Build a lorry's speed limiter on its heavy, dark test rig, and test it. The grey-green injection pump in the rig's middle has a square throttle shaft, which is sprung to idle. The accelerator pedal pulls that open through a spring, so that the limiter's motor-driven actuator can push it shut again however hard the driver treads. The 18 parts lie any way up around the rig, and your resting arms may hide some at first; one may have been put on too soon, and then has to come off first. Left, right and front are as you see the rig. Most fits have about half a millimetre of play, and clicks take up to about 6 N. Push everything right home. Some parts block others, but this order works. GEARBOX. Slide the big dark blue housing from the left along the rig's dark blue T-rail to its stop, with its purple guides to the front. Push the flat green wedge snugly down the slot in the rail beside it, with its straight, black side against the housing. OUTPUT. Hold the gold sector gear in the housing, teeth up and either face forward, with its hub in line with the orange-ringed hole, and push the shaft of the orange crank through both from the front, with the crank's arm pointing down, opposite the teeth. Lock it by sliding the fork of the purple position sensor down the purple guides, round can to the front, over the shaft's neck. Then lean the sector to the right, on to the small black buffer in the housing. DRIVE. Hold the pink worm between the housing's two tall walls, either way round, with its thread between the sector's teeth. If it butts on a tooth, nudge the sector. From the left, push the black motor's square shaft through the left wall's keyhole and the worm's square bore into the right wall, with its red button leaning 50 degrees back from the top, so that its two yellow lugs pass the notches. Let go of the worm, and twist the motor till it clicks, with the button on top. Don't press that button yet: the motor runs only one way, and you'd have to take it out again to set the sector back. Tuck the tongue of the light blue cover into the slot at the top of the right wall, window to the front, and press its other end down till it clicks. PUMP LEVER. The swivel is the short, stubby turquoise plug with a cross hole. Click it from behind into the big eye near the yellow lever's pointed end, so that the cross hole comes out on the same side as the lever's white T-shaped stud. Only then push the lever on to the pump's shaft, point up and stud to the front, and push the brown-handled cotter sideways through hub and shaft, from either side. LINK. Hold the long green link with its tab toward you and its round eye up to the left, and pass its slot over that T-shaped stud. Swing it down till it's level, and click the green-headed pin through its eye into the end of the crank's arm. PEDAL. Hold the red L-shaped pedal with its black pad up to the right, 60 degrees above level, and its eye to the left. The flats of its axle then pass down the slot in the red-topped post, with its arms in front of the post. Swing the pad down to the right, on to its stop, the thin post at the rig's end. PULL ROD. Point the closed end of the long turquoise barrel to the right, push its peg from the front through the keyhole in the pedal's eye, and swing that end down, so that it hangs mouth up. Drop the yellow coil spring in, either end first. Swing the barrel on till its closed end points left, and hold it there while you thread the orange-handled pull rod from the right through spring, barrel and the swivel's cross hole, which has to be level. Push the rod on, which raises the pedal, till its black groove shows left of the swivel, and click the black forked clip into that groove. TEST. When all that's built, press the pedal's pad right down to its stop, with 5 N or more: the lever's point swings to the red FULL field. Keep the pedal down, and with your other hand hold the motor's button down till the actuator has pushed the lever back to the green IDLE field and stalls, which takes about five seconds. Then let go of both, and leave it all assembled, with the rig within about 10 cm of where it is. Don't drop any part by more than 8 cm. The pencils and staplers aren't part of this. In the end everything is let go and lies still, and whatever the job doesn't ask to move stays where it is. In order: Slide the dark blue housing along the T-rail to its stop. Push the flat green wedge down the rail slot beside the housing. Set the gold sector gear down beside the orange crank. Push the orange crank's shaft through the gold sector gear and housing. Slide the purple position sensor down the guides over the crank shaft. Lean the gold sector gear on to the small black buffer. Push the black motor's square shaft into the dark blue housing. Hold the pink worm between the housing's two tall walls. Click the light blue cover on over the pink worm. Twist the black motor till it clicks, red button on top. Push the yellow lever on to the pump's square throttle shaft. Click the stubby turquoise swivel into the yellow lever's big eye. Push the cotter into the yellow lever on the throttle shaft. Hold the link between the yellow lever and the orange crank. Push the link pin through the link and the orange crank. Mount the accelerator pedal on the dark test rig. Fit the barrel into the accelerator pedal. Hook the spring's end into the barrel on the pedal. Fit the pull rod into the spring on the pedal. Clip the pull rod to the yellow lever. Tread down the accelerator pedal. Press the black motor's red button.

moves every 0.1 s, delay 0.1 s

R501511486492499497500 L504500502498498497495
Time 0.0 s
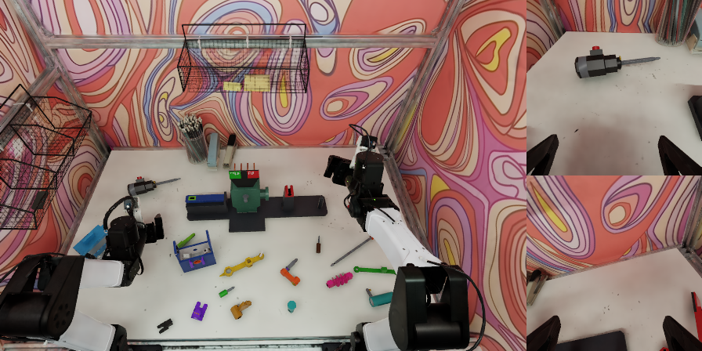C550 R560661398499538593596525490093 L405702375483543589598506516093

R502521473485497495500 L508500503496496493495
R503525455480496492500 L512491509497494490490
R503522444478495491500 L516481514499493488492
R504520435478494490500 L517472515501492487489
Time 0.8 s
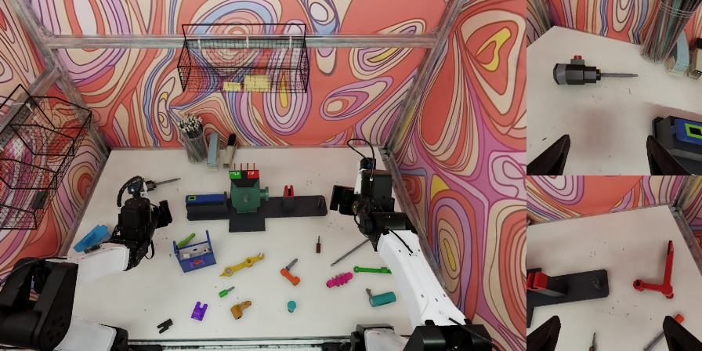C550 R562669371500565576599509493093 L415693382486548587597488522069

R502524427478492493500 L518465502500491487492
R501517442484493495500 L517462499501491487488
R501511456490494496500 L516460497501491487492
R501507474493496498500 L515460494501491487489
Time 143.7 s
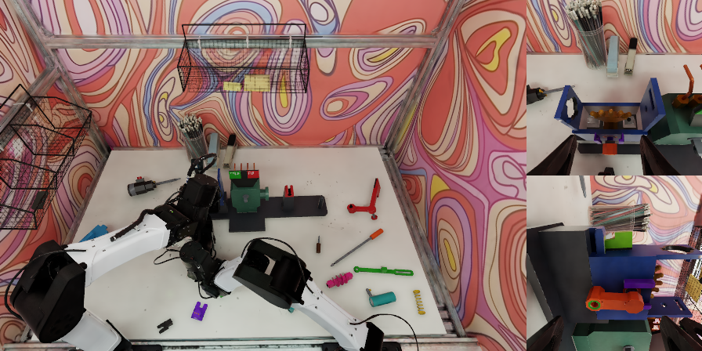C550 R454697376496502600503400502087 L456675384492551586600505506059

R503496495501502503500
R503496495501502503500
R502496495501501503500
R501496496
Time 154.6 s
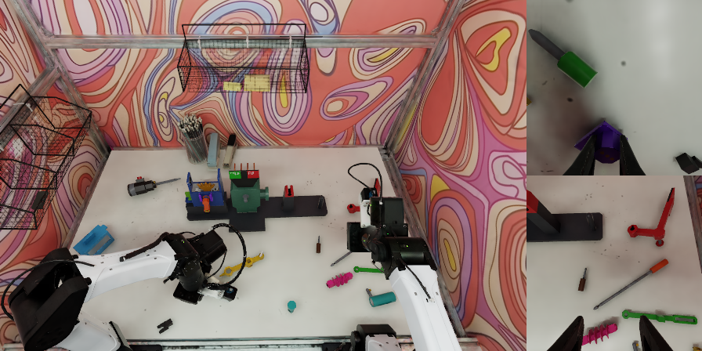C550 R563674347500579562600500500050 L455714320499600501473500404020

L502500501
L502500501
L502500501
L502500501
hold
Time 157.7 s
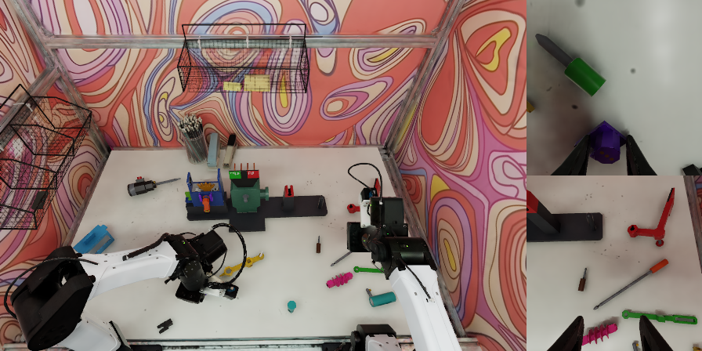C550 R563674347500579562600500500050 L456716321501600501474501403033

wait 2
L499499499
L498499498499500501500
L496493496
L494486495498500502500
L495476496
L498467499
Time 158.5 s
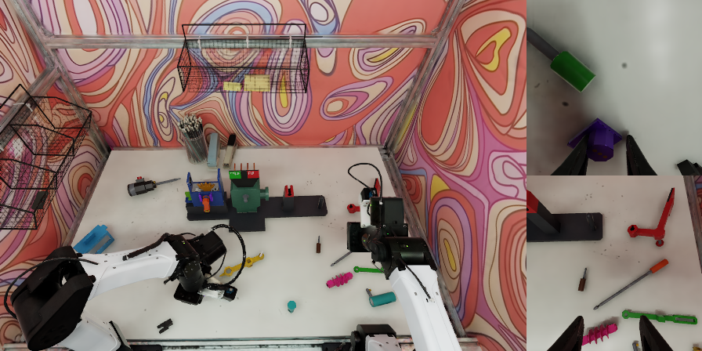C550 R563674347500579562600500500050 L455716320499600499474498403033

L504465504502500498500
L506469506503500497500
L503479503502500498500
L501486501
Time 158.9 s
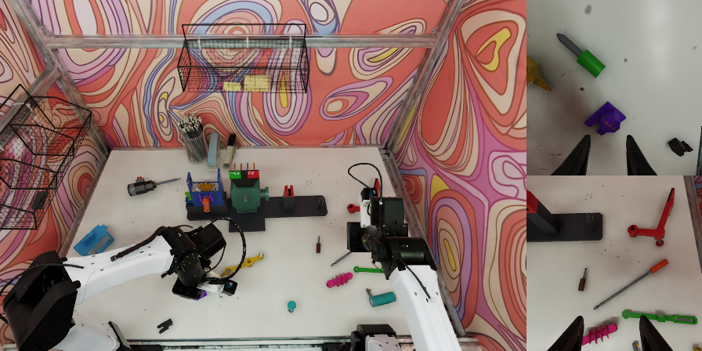C550 R563674347500579562600500500050 L456708321500600500474500403033

L501490500
L502491502
L503491503502500498500
L503491503502500498500
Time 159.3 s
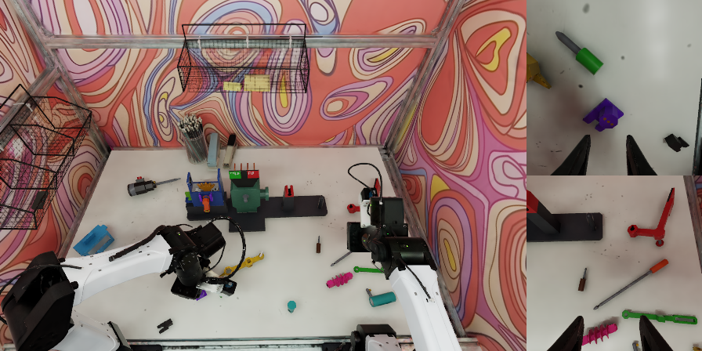C550 R563674347500579562600500500050 L455707320499600499474499403033

L503492503502500498500
L502495502
L501498501
hold
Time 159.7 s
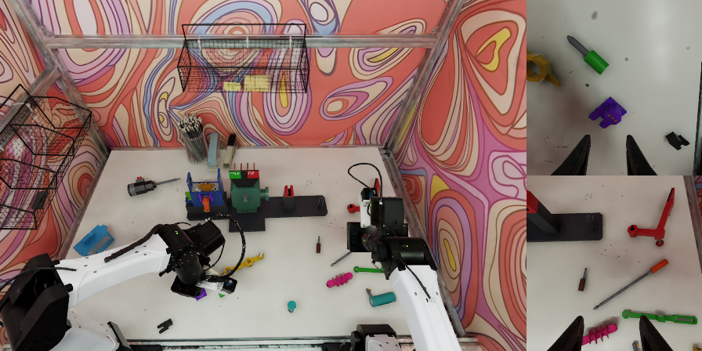C550 R563674347500579562600500500050 L456705321501600501474501403033

hold
L498499500504513504500
L496498500507525509500
L496497500510537514508
L497496499512545516508
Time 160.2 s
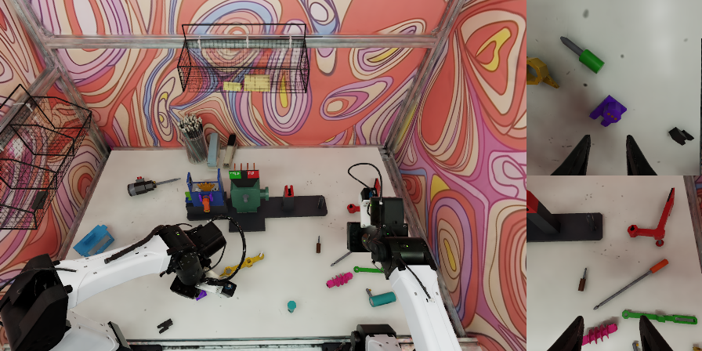C550 R563674347500579562600500500050 L456705321498600504463503407035

L498495499512547517512
L498496499512547517508
L498497498509538514505
L498498496507530510500
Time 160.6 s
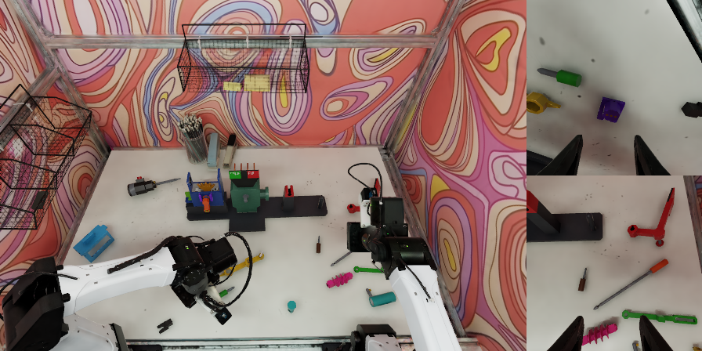C550 R563674347500579562600500500050 L458703319490598516426503433048

L496500498504519508500
L494502499503511506500
L492504500502506505500
L493505500501504504500
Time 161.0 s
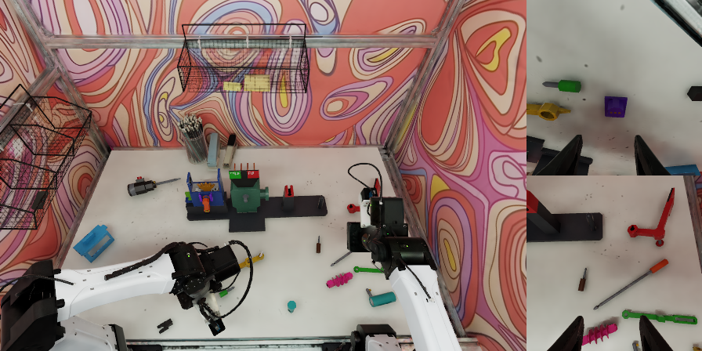C550 R563674347500579562600500500050 L459702318490597522415503448048

L493505499501503504500
L493504500501502504500
L495503500501502503500
L497502500
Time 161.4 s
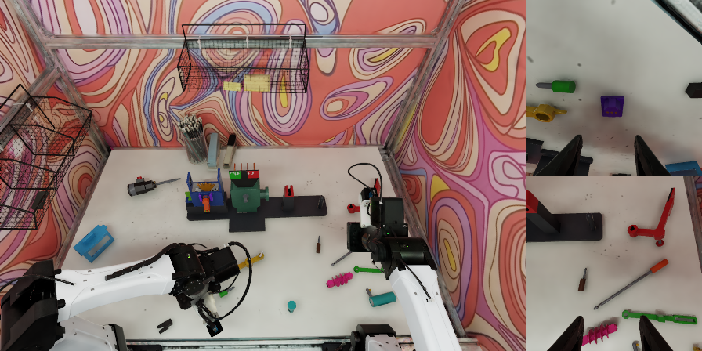C550 R563674347500579562600500500050 L458703318488597523414501450048

L498502500
L500501500
hold
hold
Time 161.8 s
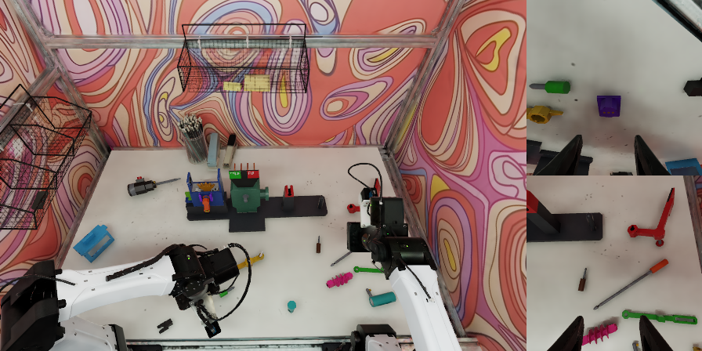C550 R563674347500579562600500500050 L457703318486596523413499451048

hold
L503504503501499498500
L505509506501499497500
L504515507
L502518508
L500519507
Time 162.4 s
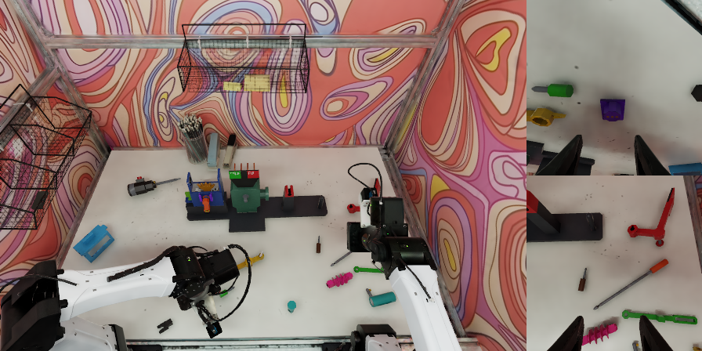C550 R563674347500579562600500500050 L458705318488596524413502451048

L498518506
L499515505500499500500
L500513505
L500512505
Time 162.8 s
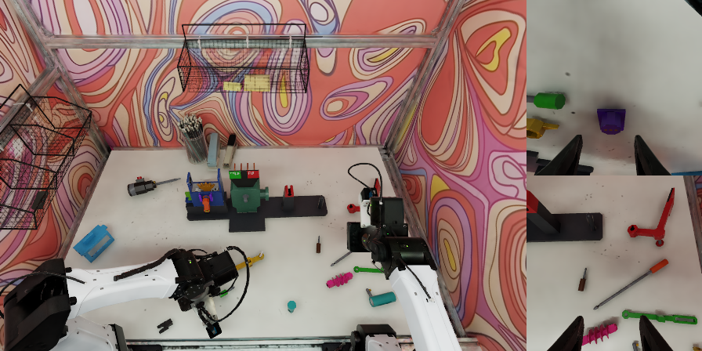C550 R563674347500579562600500500050 L457709319489596524413502452048

L498512505
L497512504
L497512504499499501500
L497511504499499502488
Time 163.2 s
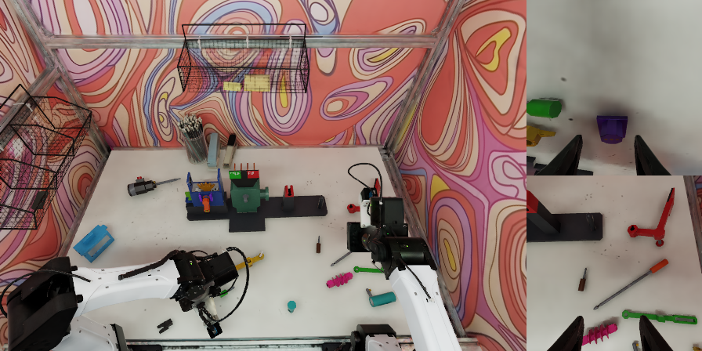C550 R563674347500579562600500500050 L457712320489596525413502452048

L497510503499499502488
L497507502499499502493
L496506502
L497504502
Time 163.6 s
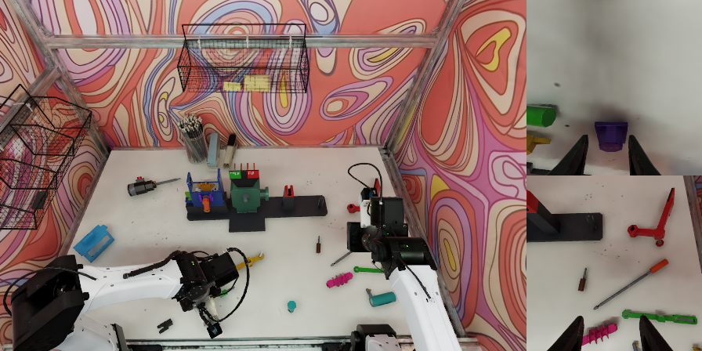C550 R563674347500579562600500500050 L457714320488596524412501452037

L497504502
L497504502
L497504502
L497504501
L499502501
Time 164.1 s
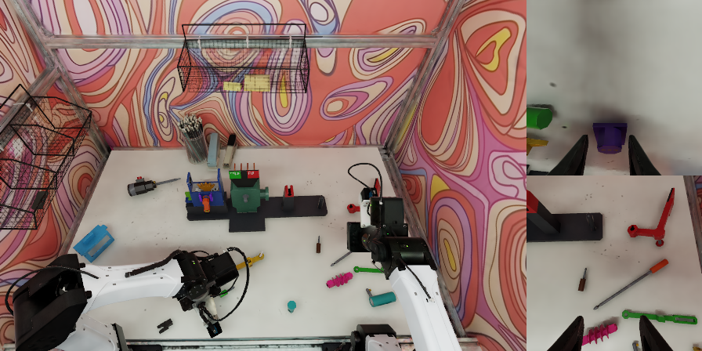C550 R563674347500579562600500500050 L456715321487596524413500451037

hold
hold
hold
hold
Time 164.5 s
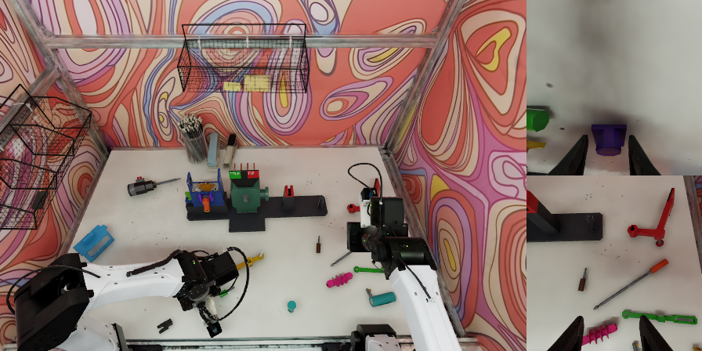C550 R563674347500579562600500500050 L456715321486596523413500451037

L500500500500500500472
L500500500500500500472
L500500500500500500486
L500500500500500500489
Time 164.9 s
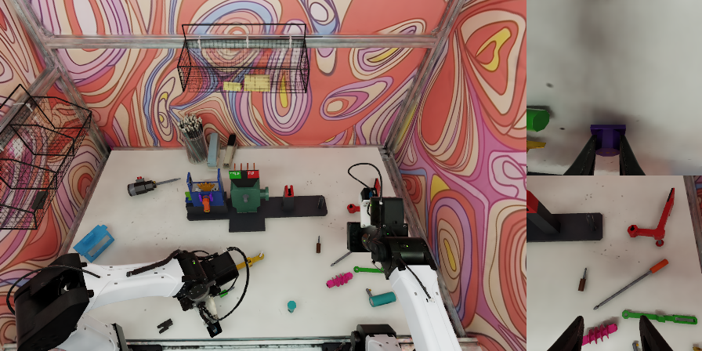C550 R563674347500579562600500500050 L456715321486596523413500451020

L500500500500500500489
L500500500500500500489
L498500498499500501490
L495500497
L494490497499498502490
L493480497499497502490
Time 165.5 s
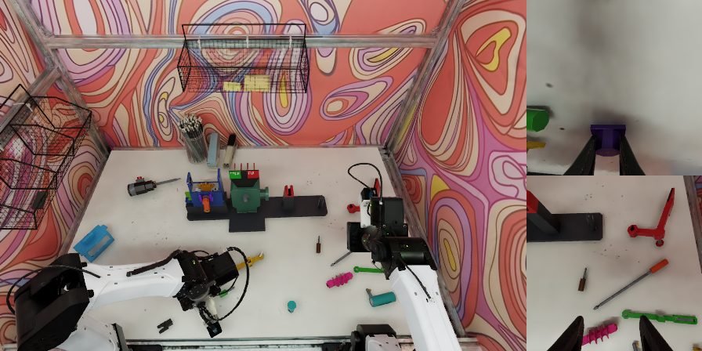C550 R563674347500579562600500500050 L456715321486596523413500451020

L501470506504492497490
L512462517510486490490
L521464531517475480490
L525471541521467474490
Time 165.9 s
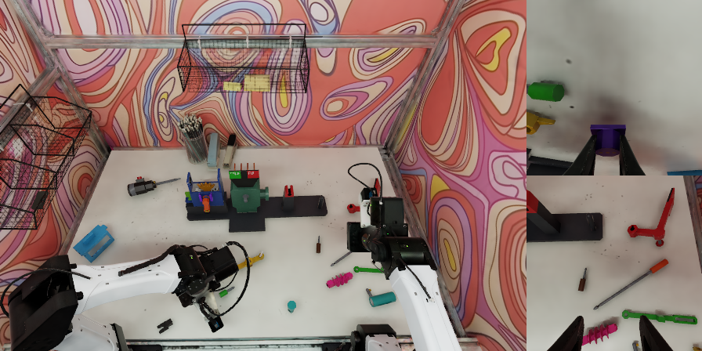C550 R563674347500579562600500500050 L457709323488596526417504445020

L525476548523460469490
L528477552524457465490
L526474553525456462490
L523473552524456461490
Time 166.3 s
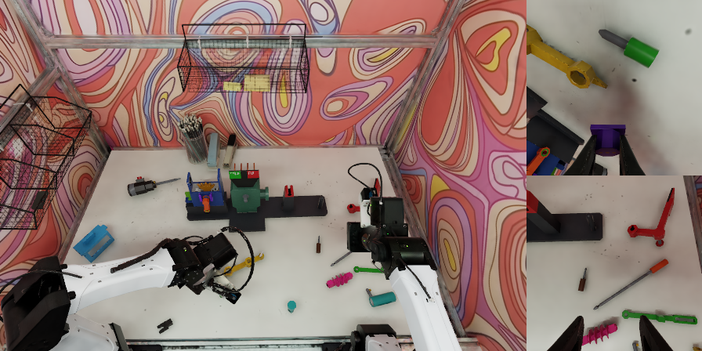C550 R563674347500579562600500500050 L462704335498591542446534423020

L518471551523457459490
L516467551523457457490
L513464550523458455490
L511460549524459453490
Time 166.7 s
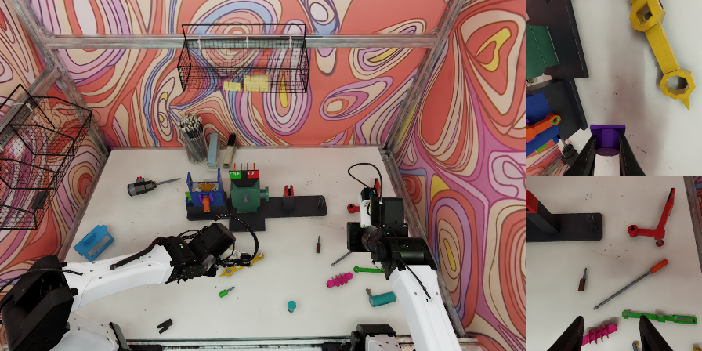C550 R563674347500579562600500500050 L465699349504580560495560420020

L506457547524460452490
L503454545524461450490
L499451543524463449490
L497449541524464448490
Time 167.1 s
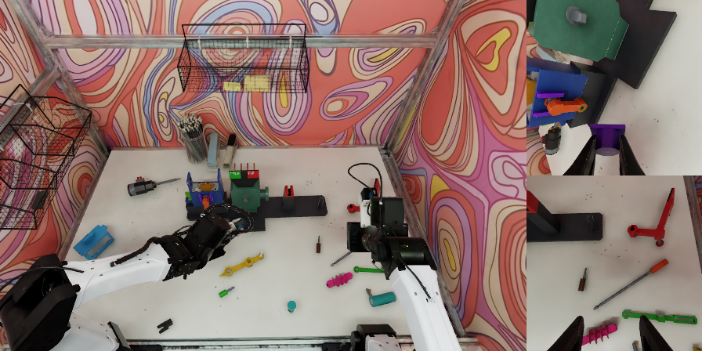C550 R563674347500579562600500500050 L464693361506565576547565440020

L494451536523468451490
L493452531522471453490
L492459524519477460490
L492464519517481466490
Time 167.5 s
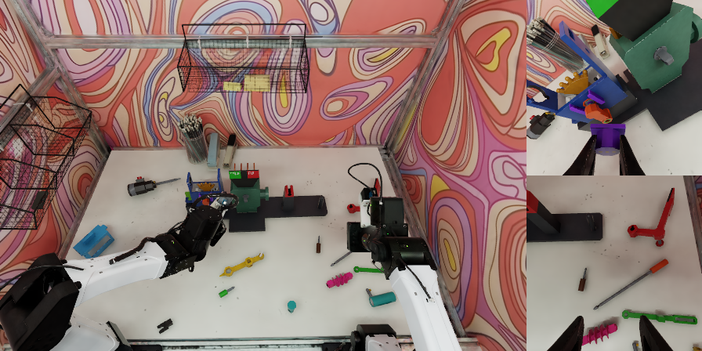C550 R563674347500579562600500500050 L462684370503549587583547471020

L493467515515485471490
L494469513514487474490
L494469512514488475490
L493469511514488476490
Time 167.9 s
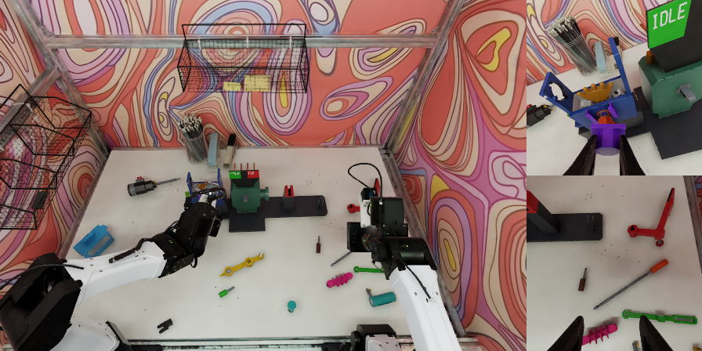C550 R563674347500579562600500500050 L459680374500540591595529487020

L493469511514489476490
L493469510514490477490
L494473511513491479490
L495477511512493482490
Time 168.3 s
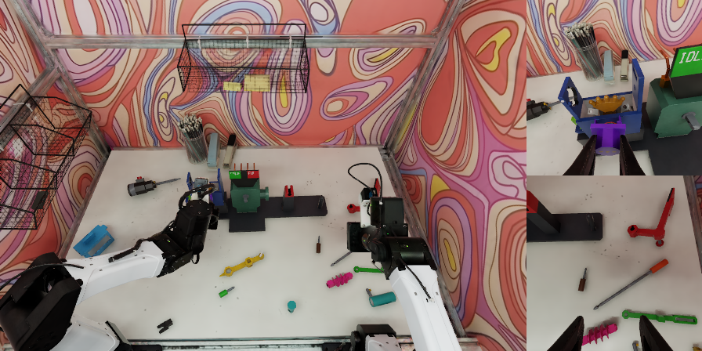C550 R563674347500579562600500500050 L457676376497534594599514498020

L497483513510495486490
L499491514508497490490
L501496514506498493490
L502497514506499494490
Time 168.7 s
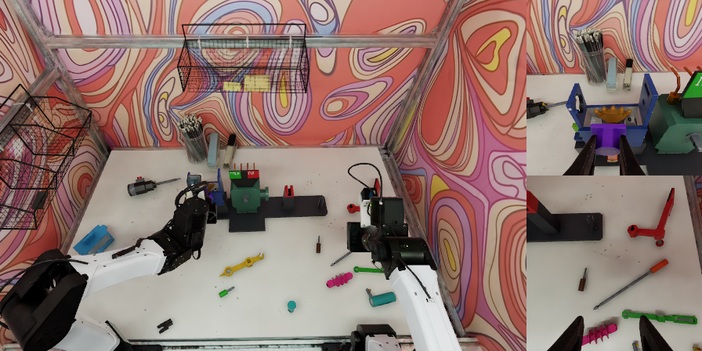C550 R563674347500579562600500500050 L455675380495530595600506504020

L503496512506500494490
L503495511505500495490
L504491508505501495490
L505488506506501495490
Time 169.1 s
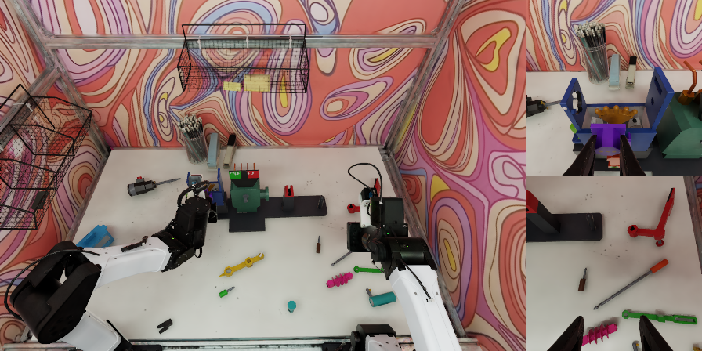C550 R563674347500579562600500500050 L454679382493531595600506505020

L505486505506501494490
L505486505506501494490
L505486505506501495490
L505486505506501495490
L505486505506501495490
L504486505506501495490
L504486505506501495490
L504486505506501495490
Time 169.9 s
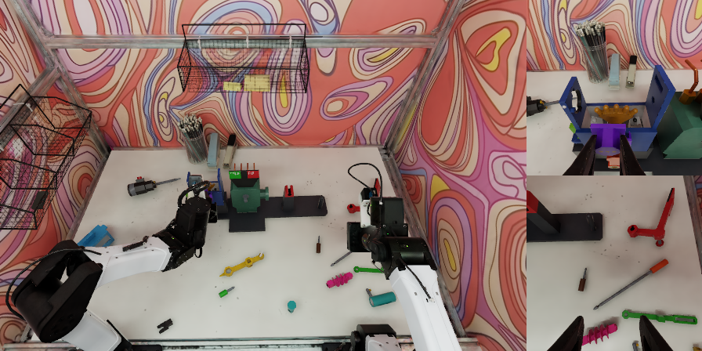C550 R563674347500579562600500500050 L454680382493530595600506505020

L504486505506500495490
L504486505506500495490
L504486505506500495490
L505488502504500496490
L505490500503500497490
L505491498502500497490
L506493495501500498490
L505494493500499499490
L504494493
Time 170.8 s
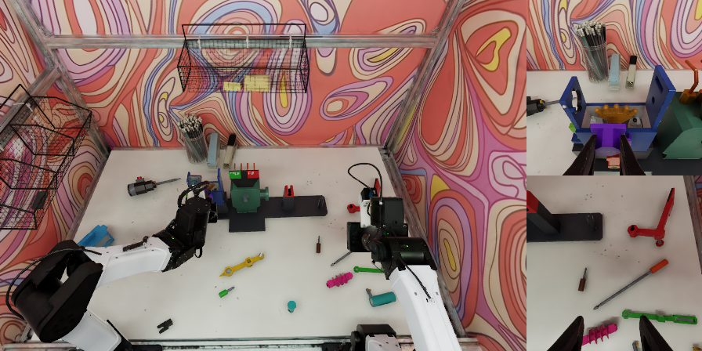C550 R563674347500579562600500500050 L454680382493531595600506505020

L504492493
L504489493501499499490
L503488494
L502487496
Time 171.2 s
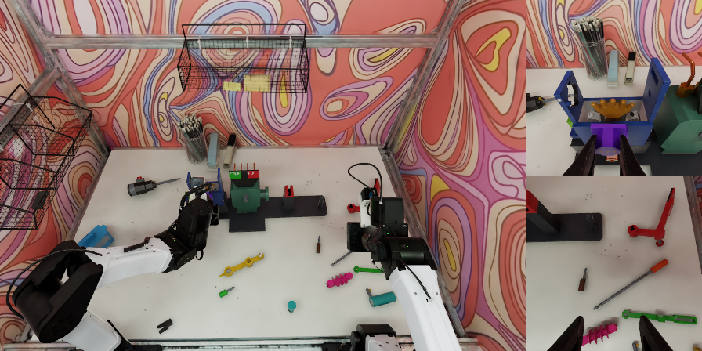C550 R563674347500579562600500500050 L455681381493532594600506505020

L501487497
L501487497503499499490
L501487497503499498490
L501487497503499499490
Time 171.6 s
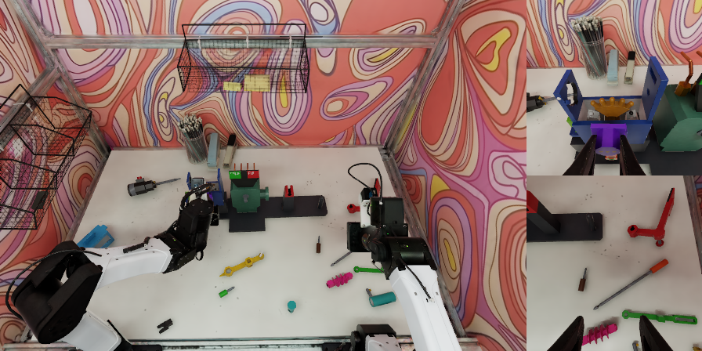C550 R563674347500579562600500500050 L455681381493532594600507505020

L501489498
L501492499
L501496500
L501498501
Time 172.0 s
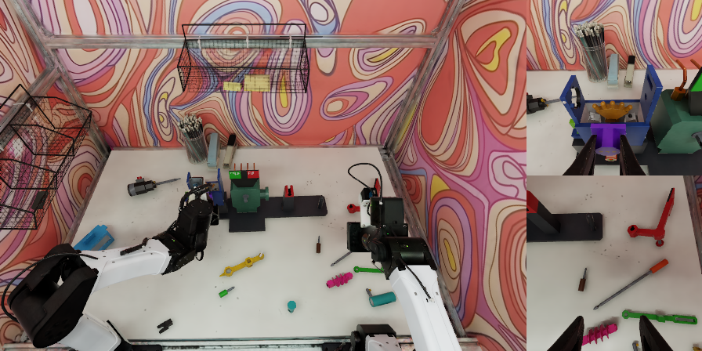C550 R563674347500579562600500500050 L456678380493530595600506506020

L501498501
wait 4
L500497501501501499490
L500494501502501498490
L499491502503501497490
L499489502503501497490
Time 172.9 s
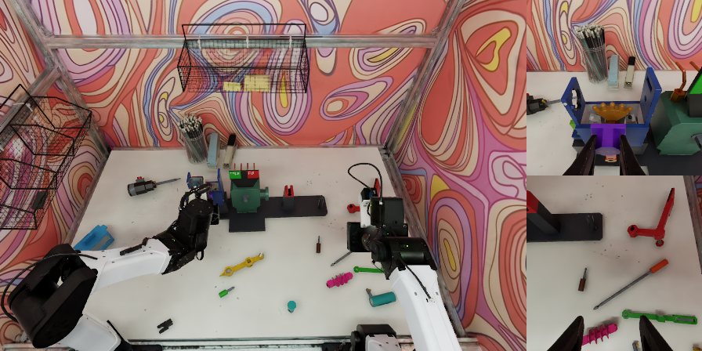C550 R563674347500579562600500500050 L456677380493530595600506506020

L500488501504502496490
L501489501504502496490
L501491501503502497490
L500494501502502498490
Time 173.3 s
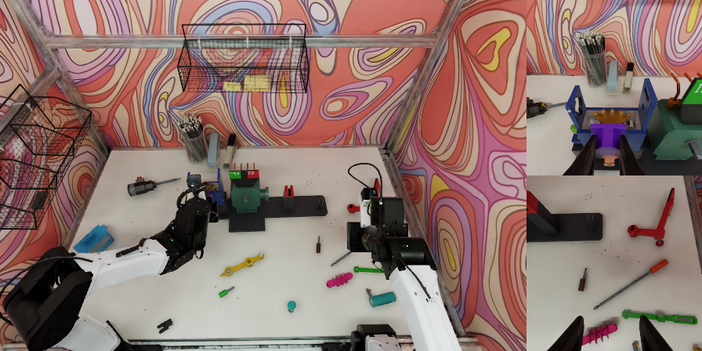C550 R563674347500579562600500500050 L456674380494527596600503506020

L500497501501502498490
L500498502501502499490
L500501504
L500502506501502499490
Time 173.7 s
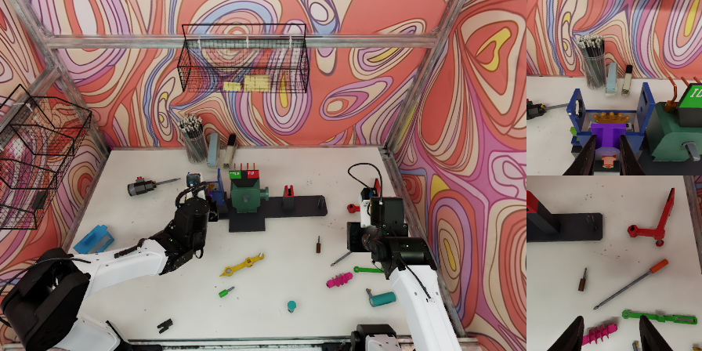C550 R563674347500579562600500500050 L456673380494526596600502506020

L500504507
L500507509
L500510509
L500513510
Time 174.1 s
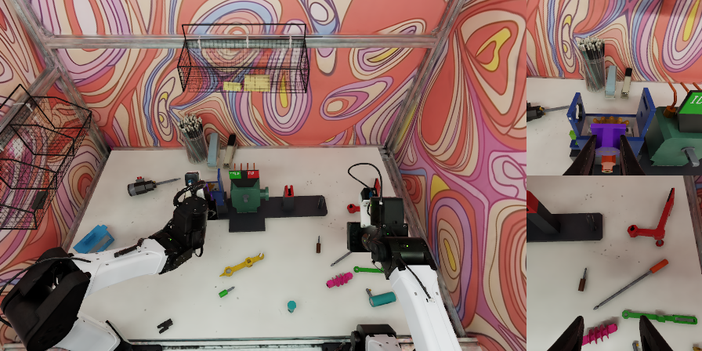C550 R563674347500579562600500500050 L456672381495525597600500505020

L500513509
L500512508
L501510506
L501508504
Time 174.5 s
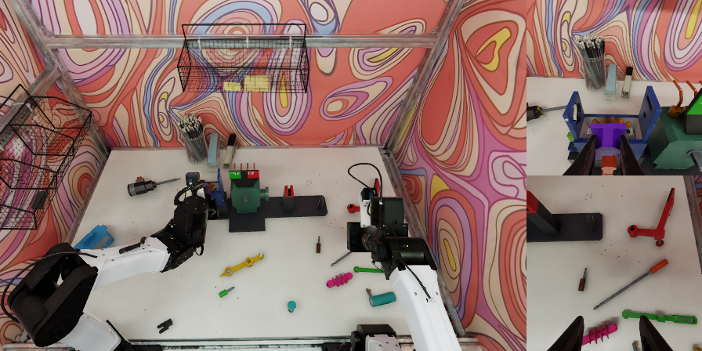C550 R563674347500579562600500500050 L455674383495525597600500506020

L501508503
L500508503
L500508503
L500508502
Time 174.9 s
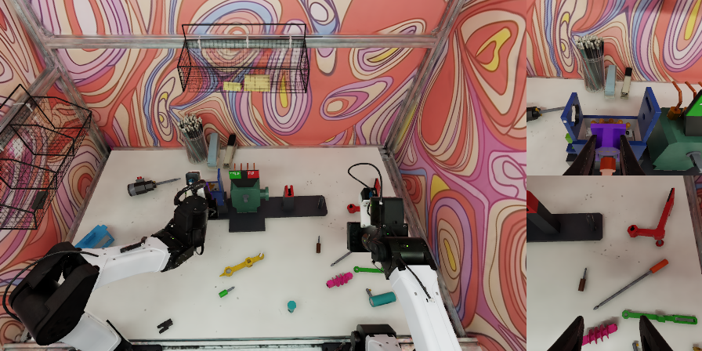C550 R563674347500579562600500500050 L455674383495524597600499505020

L500506501
L500505500
L499504499
L499503499
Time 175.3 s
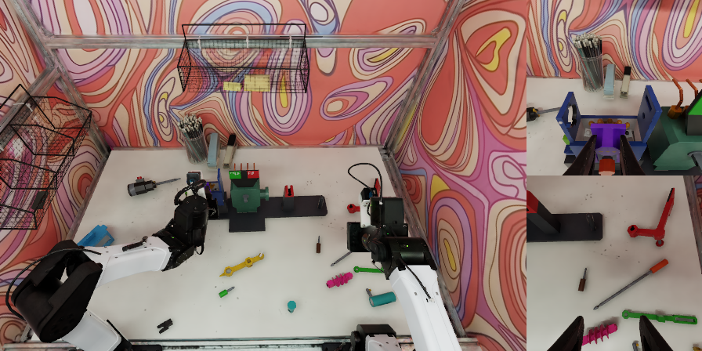C550 R563674347500579562600500500050 L456675384496525597600500504020

L499503499
L499502499
L499502499
L499502500
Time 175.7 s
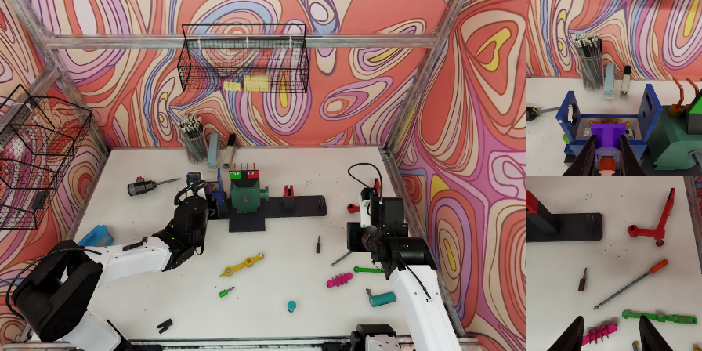C550 R563674347500579562600500500050 L456676384497525597600500504020

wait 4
L499501500
L499502500
L499503500
L499504500
L500503500
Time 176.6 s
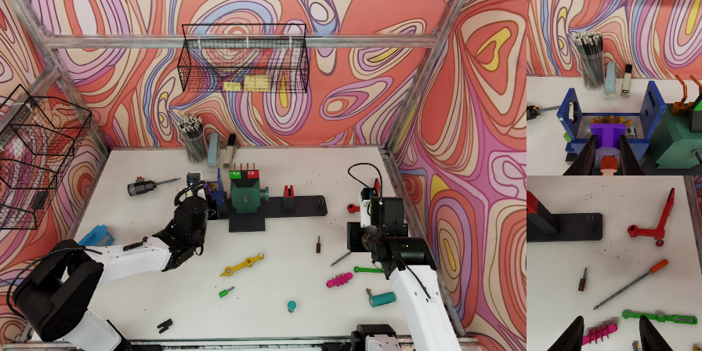C550 R563674347500579562600500500050 L455677384496526597600501504020

L500502500
L501502501
L501503501
L501504501
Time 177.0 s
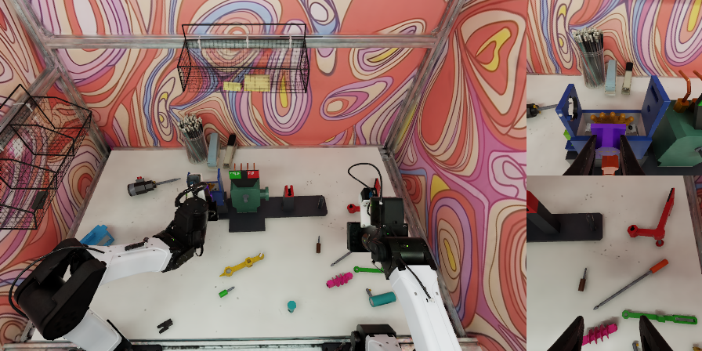C550 R563674347500579562600500500050 L455678384496526596600501504020

L501505501
L501506501
L501505500
L501504500
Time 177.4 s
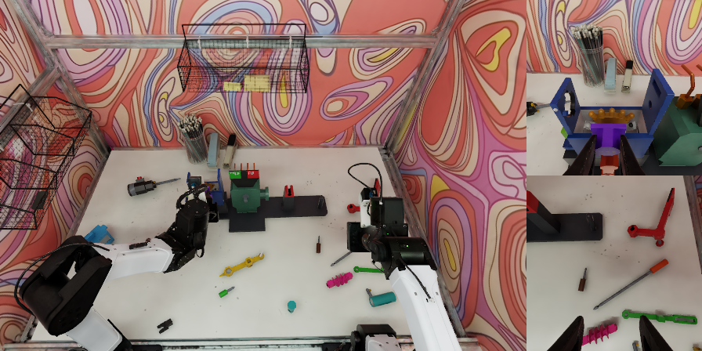C550 R563674347500579562600500500050 L455681384496526596600501504020

L501504501
L501505501500500500490
L501506501
L501505501
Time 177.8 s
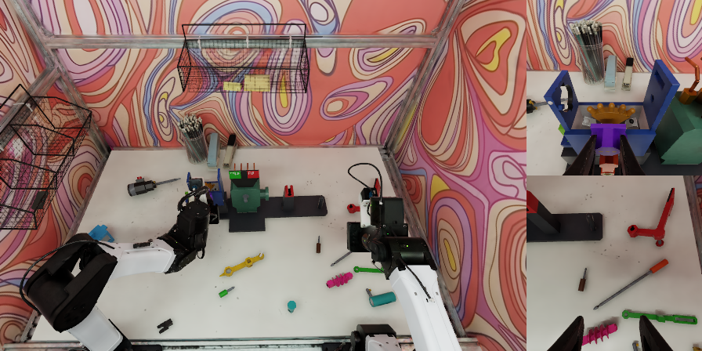C550 R563674347500579562600500500050 L455683384496527596600501504020

L501504500
L500506500500500500490
L500507500
L500503500
